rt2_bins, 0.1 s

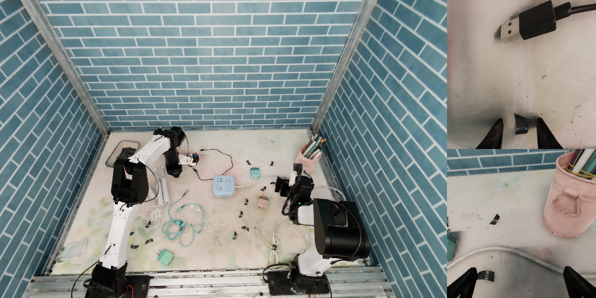R 377 -348 62, 88 -10 -47, -12 -99 -1, 92. L 461 159 13, -1 1 -100, -97 -24 1, 36. Camera -133 -47 881, 65 -2 -76, -3 -100 0

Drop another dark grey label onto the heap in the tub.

0 128 128 128 128 128 128 0 128 128 128 128 128 128 157
